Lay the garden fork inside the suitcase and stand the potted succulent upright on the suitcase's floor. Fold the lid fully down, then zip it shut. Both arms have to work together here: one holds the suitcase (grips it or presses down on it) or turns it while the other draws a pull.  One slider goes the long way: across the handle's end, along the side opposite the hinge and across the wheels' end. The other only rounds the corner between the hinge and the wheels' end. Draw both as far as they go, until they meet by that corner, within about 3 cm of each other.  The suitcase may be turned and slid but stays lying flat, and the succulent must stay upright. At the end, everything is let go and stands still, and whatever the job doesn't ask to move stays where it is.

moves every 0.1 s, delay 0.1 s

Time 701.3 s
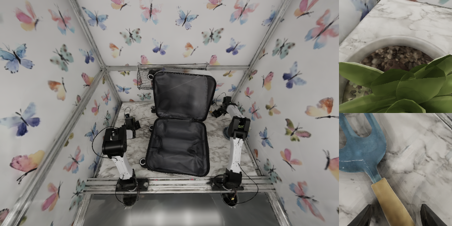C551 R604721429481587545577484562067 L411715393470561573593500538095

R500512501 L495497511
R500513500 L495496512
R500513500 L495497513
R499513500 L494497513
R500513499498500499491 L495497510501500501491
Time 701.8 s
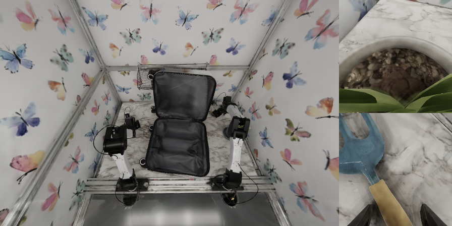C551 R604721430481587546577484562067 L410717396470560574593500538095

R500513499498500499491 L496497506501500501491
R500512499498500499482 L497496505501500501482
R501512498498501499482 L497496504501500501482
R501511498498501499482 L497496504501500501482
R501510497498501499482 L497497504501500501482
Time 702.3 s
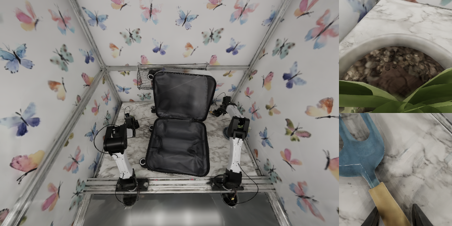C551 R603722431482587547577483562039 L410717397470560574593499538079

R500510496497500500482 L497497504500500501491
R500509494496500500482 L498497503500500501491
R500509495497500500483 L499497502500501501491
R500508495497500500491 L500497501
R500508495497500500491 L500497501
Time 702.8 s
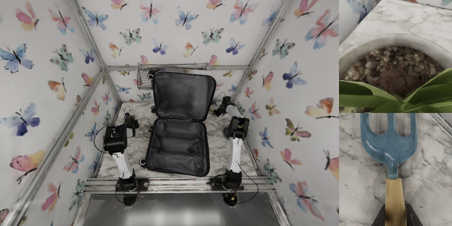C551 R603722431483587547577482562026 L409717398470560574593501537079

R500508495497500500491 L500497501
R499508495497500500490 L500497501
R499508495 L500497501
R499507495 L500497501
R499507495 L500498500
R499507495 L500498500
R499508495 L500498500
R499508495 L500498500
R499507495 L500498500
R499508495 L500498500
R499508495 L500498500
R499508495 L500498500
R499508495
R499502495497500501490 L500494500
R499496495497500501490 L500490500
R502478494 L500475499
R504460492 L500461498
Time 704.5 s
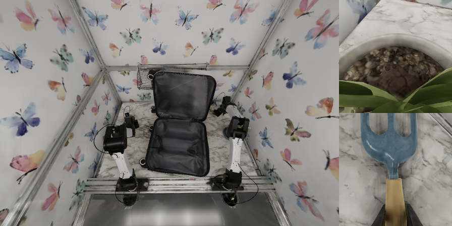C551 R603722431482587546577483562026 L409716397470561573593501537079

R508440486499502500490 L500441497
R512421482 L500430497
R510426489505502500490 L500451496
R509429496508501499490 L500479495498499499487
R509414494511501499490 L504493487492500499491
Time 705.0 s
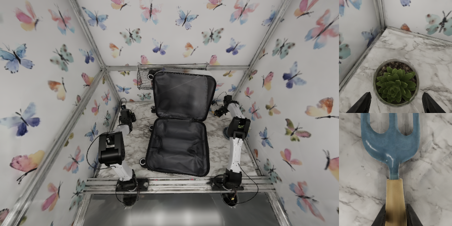C551 R605718423482592534578492562026 L409688400469551580593498537064

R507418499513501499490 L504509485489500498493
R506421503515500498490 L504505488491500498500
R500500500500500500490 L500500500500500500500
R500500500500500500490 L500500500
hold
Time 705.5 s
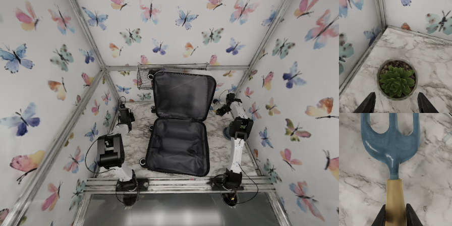C551 R606714420483593532579493561026 L409688397470556577593499537058

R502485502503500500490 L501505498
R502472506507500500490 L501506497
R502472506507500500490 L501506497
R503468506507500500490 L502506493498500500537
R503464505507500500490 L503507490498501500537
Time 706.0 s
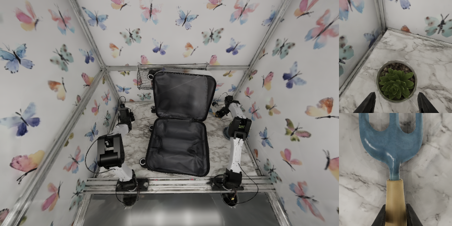C551 R606719419483594528579496561026 L409688398470555578593499537074

R503453504507500499490 L504512481499503500520
R503441504508500499490 L505517475500504501500
R504432503511499497490 L504525477501506501500
R504431504513499496490 L502527485501506502500
R504436502512499496490 L501522494502506502500
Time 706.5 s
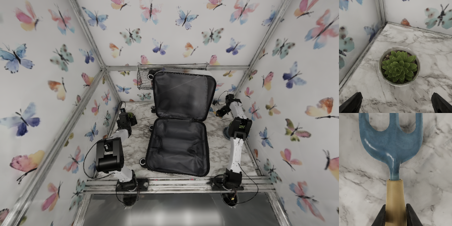C551 R606713418484595527579496562026 L410694389472555579594500534094

R504437503513499496490 L501519501502505501500
R504440503513499496490 L501519505502504501500
R503443503513499496490 L501524505500503500500
R503445503512499496490 L502526502498503500500
R503447504512499496490 L501524501498503500500
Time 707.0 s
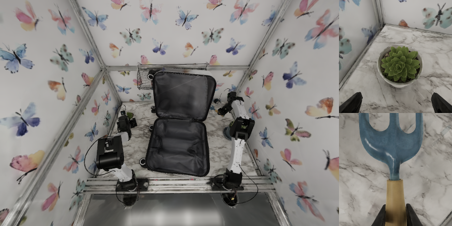C551 R607706417487594530578491562026 L409697391474550583595500530094

R503450505512499497490 L501521500498502500500
R502449505512499497490 L502521500
R502447505513499497490 L502522500497501499500
R501446504513499497490 L502523500497502499500
R501449505513499498490 L503521499496502499500
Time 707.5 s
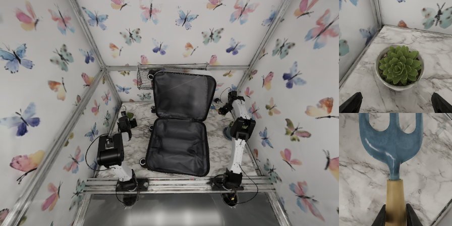C551 R608703416489594531578489562026 L409699392474548584596500529094

R501452506512499498490 L503519497496501499500
R500457506511499499490 L502517496496501499500
R500458506511499499490 L502517496496501499500
R500458507511499499490 L502518496496501499500
R500458507511499499490 L502518495496500499500
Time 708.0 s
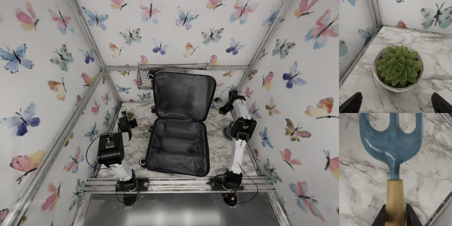C551 R608701416489594532578488562026 L409700393475547585596500528094

R500460507511499499490 L502517495496500499500
R500464506510499499490 L501511496497500499500
R500475505507499500490 L501504499
R500490505504499500490
R499503503
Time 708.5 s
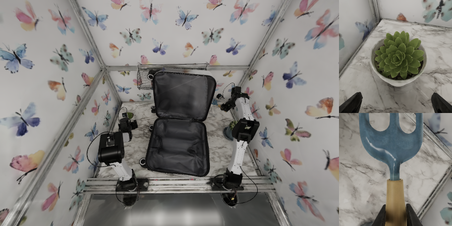C551 R609689417491591541577480561026 L409704392476550583596501528094

R499511500
R499511500
R499511499
R499510499
R500510499
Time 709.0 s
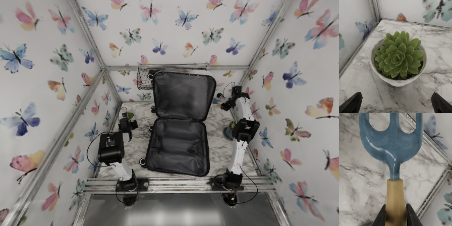C551 R608689418491590542576479561026 L409704392476550583596501528094

R500507499
R500507499
R500507499
R500505500
R500504500
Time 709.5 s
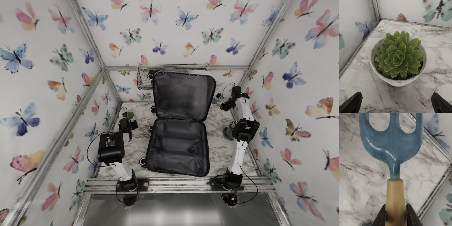C551 R608690418490590542576480561026 L409704392476550583596501528094

R500504500
R500502500
hold
hold
L499503505
L499506511
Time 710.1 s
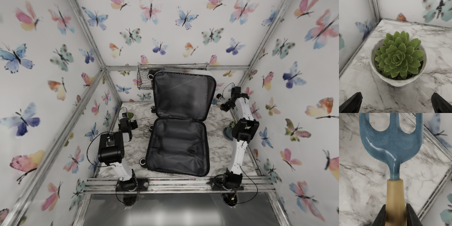C551 R608691418490591541576480561026 L409704392476551583596501528094

L496509522501500500500
L494506533504500500500
L495498529505500501500
L494494528506500501500
L494492525506500501500
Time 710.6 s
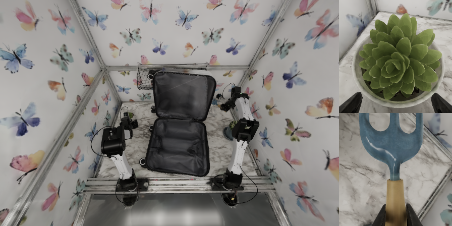C551 R608691418490591541576480561026 L408712398476554581596501528094

L494492524505500501500
L494494521504500501500
L494494518503500500500
L494495517503500500500
L495496514
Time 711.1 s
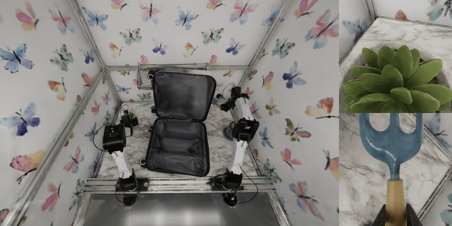C551 R608691418490591541576480561026 L407712406476551583596500527094

L494498512
L494498509
L494497509
L494497510
L494497510
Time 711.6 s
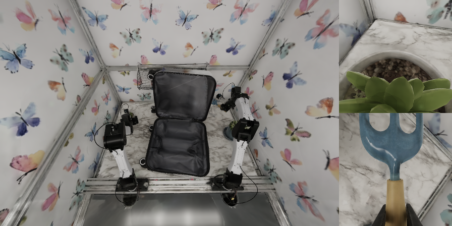C551 R608691418490591541576480561026 L406712409477550583596500527094

L494497508501499501463
L495497504501499500463
L496498503501500500472
L496498503501500500472
L495498503501499501472
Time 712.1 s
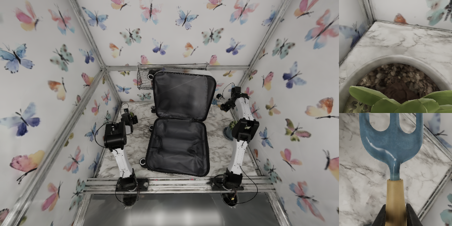C551 R608691418490591541576480561026 L406712410477550583596500527086

L496497502
L497498502
L498498501
L498498501
L499498501
L499498501
L499498501
L499498501
L499498501
L500498501
L500498500
hold
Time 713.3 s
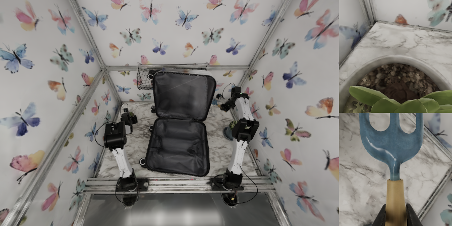C551 R608691418490591541576481561026 L405712411476550583596500527086

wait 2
R501495497 L500495500
R502490495 L500492500
R503475486500501500490 L500481499
R504460479 L501470499500501500490
R506442469502502500490 L503451495500502500490
R507425462504502500490 L504432494502504500490
R503432468505501499490 L504437497504504501490
R499431461506501499490 L505433496505505501490
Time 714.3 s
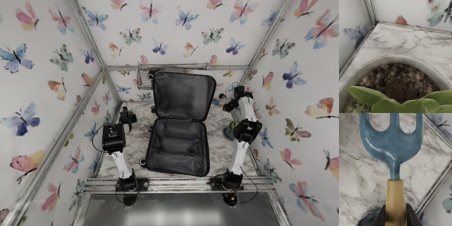C551 R611683410490592537578484560026 L405704409477553582596501527086

R496437452504501499490 L508438493502506500490
R494440441 L515441485500508499490
R494439437502501500490 L521436483501510499490
R493448441 L530445480502512500490
R490459445501501500490 L538458478502514500490
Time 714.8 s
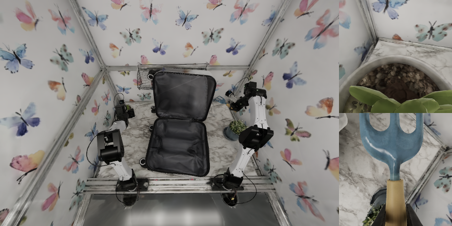C551 R611660391493591541580481557026 L408681405482550585598500521086

R487469449 L544471477501515500490
R490478463 L537484482500513499490
R489481463501501501490 L538490479499513499490
R486481460 L539491477499513499490
R483480453501502500490 L544488473500515499490
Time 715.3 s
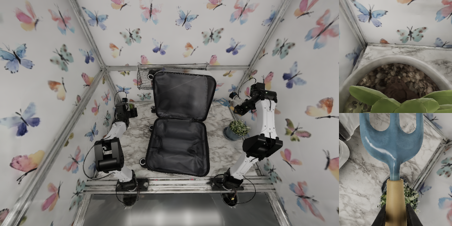C551 R607655376492592538580483557026 L419675399493551586600500508086

R487477464504502500490 L538485479502513499490
R485478464504503500490 L539483479503514499490
R482485462502503500490 L540485478502514500490
R478488457 L545487473501515500490
R484488466 L536487478502512499490
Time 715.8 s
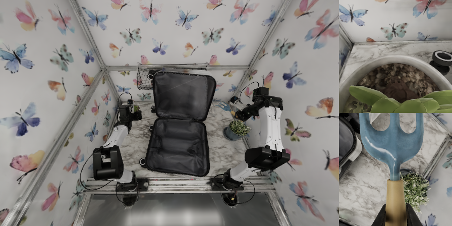C551 R602651363492592539581483556026 L433671392505551586600500494086

R481490469502503499490 L536487478502513499490
R477497471501504498490 L538489476502513499490
R471502469500504499490 L543490472501515499490
R481497478503504498490 L536491477501513499490
R482497481504506498490 L534491477501512499490
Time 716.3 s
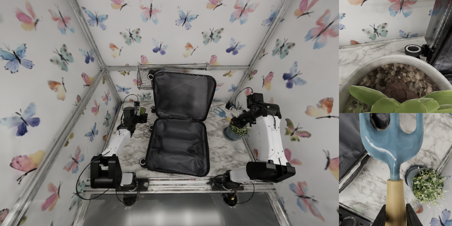C551 R591652351491593537581485557026 L447668385518551584598500479086

R478501482504506498490 L534494476501512499490
R469506479503506498490 L540496471501513499490
R478501484504506499490 L534495475501511499490
R481501487506508499490 L533496475502511499490
R479504490506509499490 L534497474502511499490
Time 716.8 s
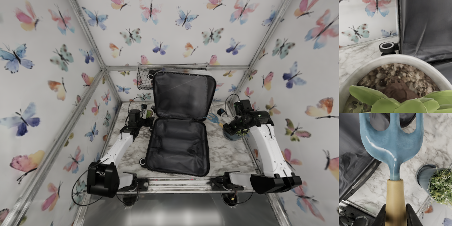C551 R580655345493593536581484557026 L458668379528551581595500468086

R473510488505508498490 L539500470501512499490
R480505492505508499490 L533497475502510499490
R483506498506509500490 L531496476502509498490
R481509502507509500490 L531497475502509498490
R474515501507508500490 L535499472502510498490
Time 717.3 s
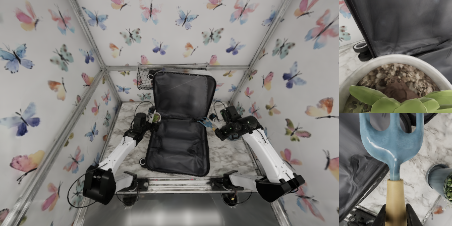C551 R569662340495594535582484555026 L471669371538551577589500455086

R483508503507507500490 L527497478502508498490
R483507506508508501490 L526496479502507497490
R480510509508508501490 L527495479502507497490
R472518507506507500490 L533496475502509497490
R479513508506506500490 L528495478502508496490
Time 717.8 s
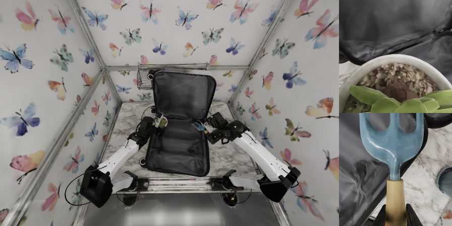C551 R557672339496593535582483554026 L485671362549553570582501442086

R480513510506507501490 L524497481502506496490
R478514510507507501490 L523499482502506496490
R472519509507506501490 L527501480503507496490
R479513508506506501490 L522499484503505496490
R482515511507506501490 L515506490503503496490
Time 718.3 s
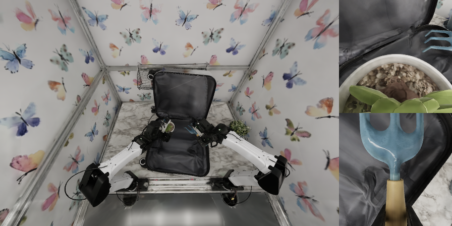C551 R546683339498594534583482553026 L495674354556553564575501434086

R483517513508506502490 L510513494503501496490
R481522512507505501490 L508519495502500496490
R480527512506504501490 L508526496502500496490
R479527515507504502490 L509527497502500495490
R482521515508503502490 L507520499503500495490
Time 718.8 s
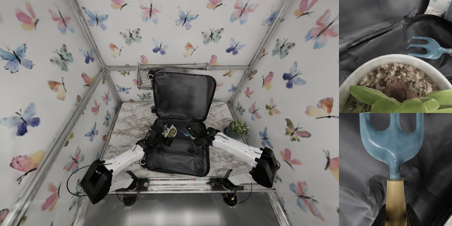C551 R540695340500594535584482551026 L497685352556554563574501433086

R485520514508503502490 L508519500504500494490
R487518513508503502490 L508515500505500493490
R490517512507503502490 L508515500505500493490
R493508511507502501490 L507506499504500494490
R495505510507502501490 L507501500504500494490
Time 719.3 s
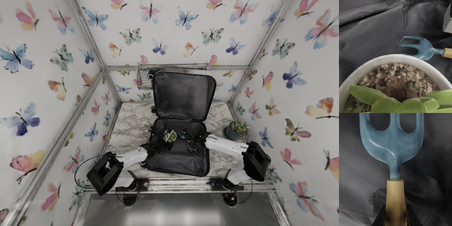C551 R536706342500594535585482550026 L497698351555555562574501433086

R497504509507502501490 L507498501505500494490
R499507507506502501490 L506503500504500494490
R500507505505502500490 L504507497502500496490
R499502506505502500490 L504503497502500496490
R499500507506502500490 L505499498502500495490
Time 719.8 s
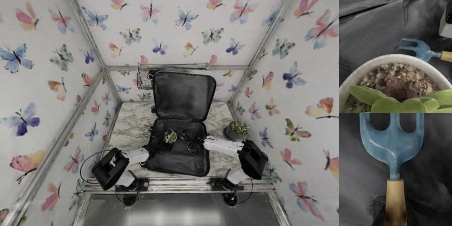C551 R535710343499593537585482549026 L498701352556553564575501433086

R499501506505502500490 L505499498503501495490
R501504505505502499490 L503502497502501496490
R501503504504502499490 L503502497501501497490
R503503503504502498490 L503499497501501497490
R504502501503501498490 L504497497502501496490
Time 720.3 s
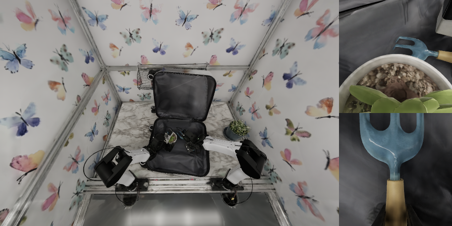C551 R534712344497592539586482548026 L498703352556552564575501433086

R505501500502501498490 L503496497502501496490
R505501500502501497490 L503497497501501497490
R505500499501501497490 L502498496501501497490
R505500499501501497490 L503498496501501497490
R505500499501501497490 L503498496
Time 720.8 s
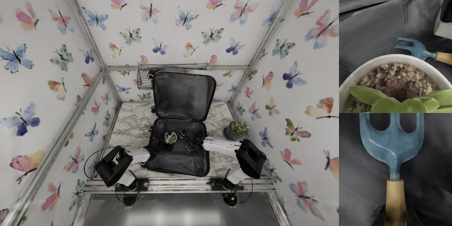C551 R533712344496592540586482548026 L498703352557551565575501433086

R505500499501501497490 L503498497
R505500499501501497490 L502498498
R504500500 L501498499
R503500500
R502500500
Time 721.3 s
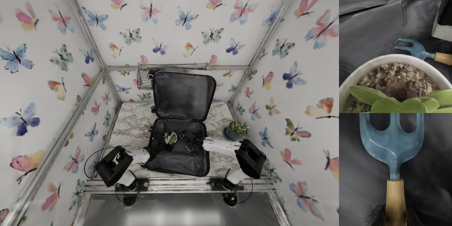C551 R534712344499591541586480548026 L499702352558549565575500433086

hold
hold
hold
R500500499500500500527 L500499499500500500514
R500500500500500501527 L500499499500500500509
